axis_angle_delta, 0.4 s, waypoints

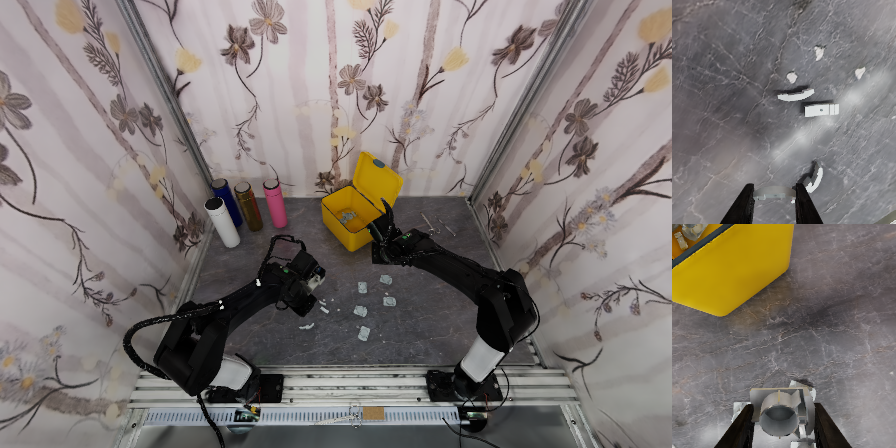R 364 -105 132, 49 -1 -87, -2 -100 0, 41. L 217 153 59, 10 -17 -98, -63 -77 7, 28. Camera -131 62 897, 63 -1 -77, -1 -100 1

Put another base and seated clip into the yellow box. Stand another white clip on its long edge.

right position: 14.2 4.8 5.1; rotation: 0.00 -0.57 0.82 23.7; gripper: 3.6
left position: 6.3 -2.5 0.4; rotation: -0.59 -0.37 -0.72 37.4; gripper: 2.3
